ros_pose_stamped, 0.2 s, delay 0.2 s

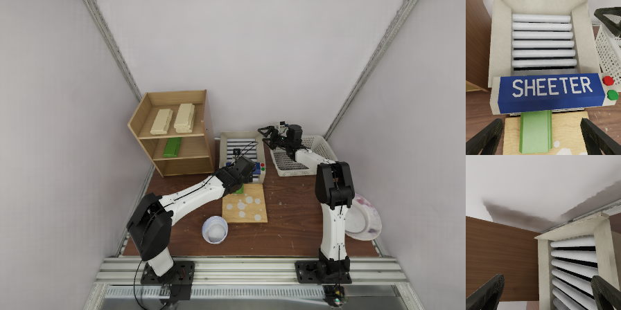R 610 -119 184, 63 74 -22, 13 -38 -91, 90. L 385 21 163, 74 -9 -67, -7 -100 6, 89. Camera -42 39 795, 64 1 -77, 0 -100 -1
right_pose: {position: {x: 0.6100, y: -0.1195, z: 0.1839}, orientation: {x: -0.770, y: 0.138, z: -0.315, w: 0.537}}
right_gripper: {position: 0.0896}
left_pose: {position: {x: 0.3851, y: 0.0211, z: 0.1634}, orientation: {x: 0.914, y: -0.021, z: 0.403, w: 0.041}}
left_gripper: {position: 0.0895}

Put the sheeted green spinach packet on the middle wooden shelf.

right_pose: {position: {x: 0.6092, y: -0.1195, z: 0.1813}, orientation: {x: -0.771, y: 0.146, z: -0.308, w: 0.538}}
right_gripper: {position: 0.0902}
left_pose: {position: {x: 0.3347, y: 0.0233, z: 0.1277}, orientation: {x: 0.897, y: 0.015, z: 0.442, w: -0.005}}
left_gripper: {position: 0.0902}
